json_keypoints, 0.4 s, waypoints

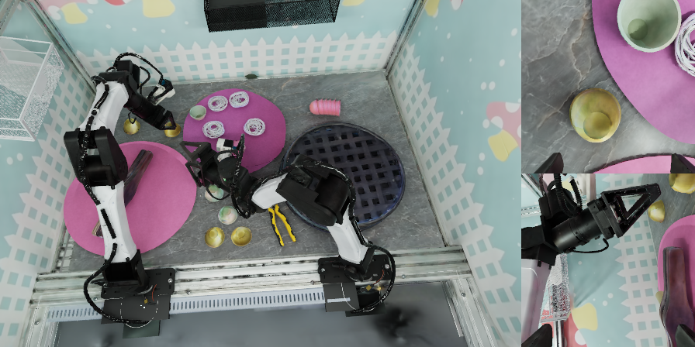R 319 149 155, 61 79 -2, -14 8 -99, 91. L 505 255 77, 17 -32 -93, -63 -76 14, 79. Camera -139 -50 899, 46 -1 -89, -6 -100 -2
{"right": {"points": [245.0, 54.6, 157.3, 326.2, 144.6, 210.0, 311.2, 154.0, 100.4]}, "left": {"points": [485.5, 293.2, 189.5, 474.2, 217.8, 84.5, 536.7, 292.9, 70.2]}}

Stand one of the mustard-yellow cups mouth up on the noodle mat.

{"right": {"points": [245.0, 54.6, 157.4, 326.3, 144.5, 210.5, 311.1, 154.1, 100.3]}, "left": {"points": [494.2, 294.3, 178.3, 483.6, 228.3, 66.8, 559.7, 293.2, 65.9]}}
